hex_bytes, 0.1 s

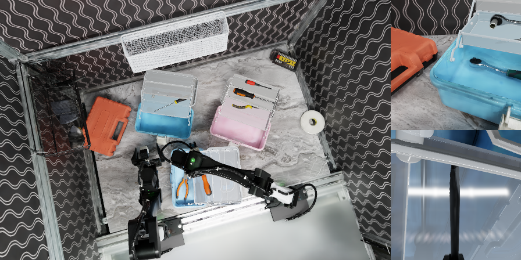R 29 1156 18, 14 98 -13, 95 -10 29, 4. L -223 1154 116, -22 35 91, 97 3 23, 93. Camera 1246, 0 98 17, 100 0 0

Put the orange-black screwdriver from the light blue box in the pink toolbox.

7EF7FF7C881D802832FFF800800800800800800000
